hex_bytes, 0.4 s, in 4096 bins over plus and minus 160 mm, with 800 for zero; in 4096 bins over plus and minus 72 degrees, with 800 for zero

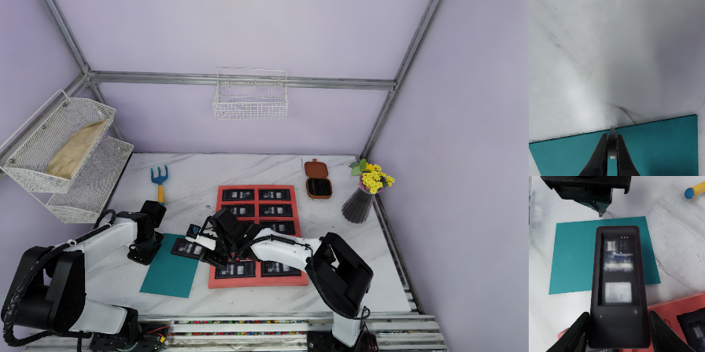R -161 767 336, -66 74 14, 20 -1 98, 55. L -365 823 343, -24 97 6, 27 1 96, 9. Camera 862, 3 76 65, 100 -3 0

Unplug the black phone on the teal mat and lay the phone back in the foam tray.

6A391F6958437E17B992E7448787E57FE8027FFFFF
